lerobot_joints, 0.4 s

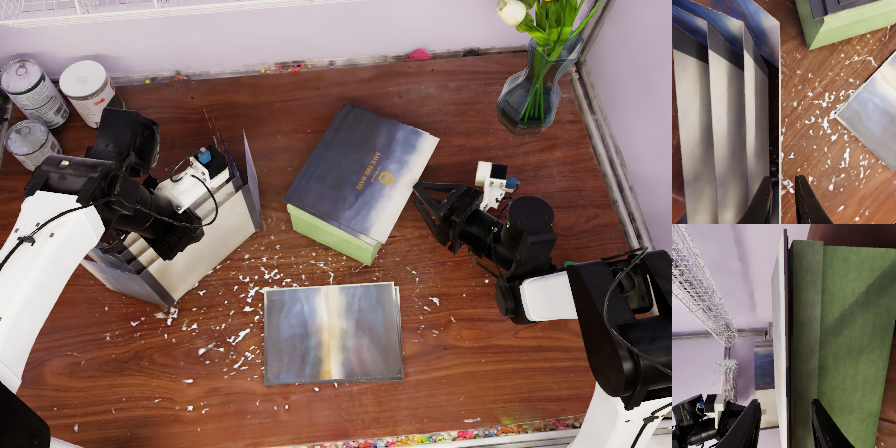R joints 10 114 40 64 -39 83, 427 -122 105, 64 75 -14, -9 -11 -99, 38. L joints -8 94 80 -61 10 34, 345 218 156, 22 -23 -95, -70 -71 2, 19. Camera 9 -6 874, 43 2 -90, 1 -100 -2
{"right_j1.pos": 9.8, "right_j2.pos": 113.9, "right_j3.pos": 39.6, "right_j4.pos": 64.1, "right_j5.pos": -39.0, "right_j6.pos": 83.5, "right_grip.pos": 40, "left_j1.pos": -8.5, "left_j2.pos": 93.6, "left_j3.pos": 80.2, "left_j4.pos": -61.2, "left_j5.pos": 10.5, "left_j6.pos": 33.7, "left_grip.pos": 21}

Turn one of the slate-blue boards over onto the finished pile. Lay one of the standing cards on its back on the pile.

{"right_j1.pos": 10.8, "right_j2.pos": 116.8, "right_j3.pos": 40.2, "right_j4.pos": 71.6, "right_j5.pos": -36.9, "right_j6.pos": 86.9, "right_grip.pos": 40, "left_j1.pos": -8.2, "left_j2.pos": 93.3, "left_j3.pos": 76.8, "left_j4.pos": -56.4, "left_j5.pos": 10.7, "left_j6.pos": 33.9, "left_grip.pos": 20}
